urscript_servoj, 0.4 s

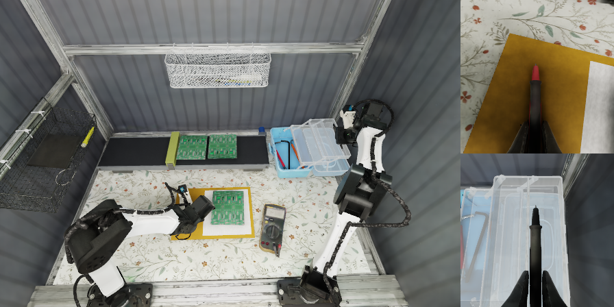R joints -28 128 123 -49 -17 -22, 529 -523 188, 63 1 -78, 0 -100 -1, 12. L joints -50 101 47 -14 -35 -58, 293 106 27, 63 14 -77, 25 -97 3, 12. Camera -118 -56 891, 63 -1 -78, -3 -100 -1
servoj([-0.4881, 2.2281, 2.1469, -0.8620, -0.2962, -0.3837]) # right
rq_move(222) # right
servoj([-0.8688, 1.7636, 0.8194, -0.2449, -0.6051, -1.0200]) # left
rq_move(222) # left

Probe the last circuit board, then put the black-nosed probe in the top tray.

servoj([-0.4918, 2.3061, 2.2065, -0.8045, -0.3131, -0.4029]) # right
rq_move(255) # right
servoj([-0.8725, 1.7923, 0.8232, -0.2446, -0.6521, -1.0283]) # left
rq_move(255) # left
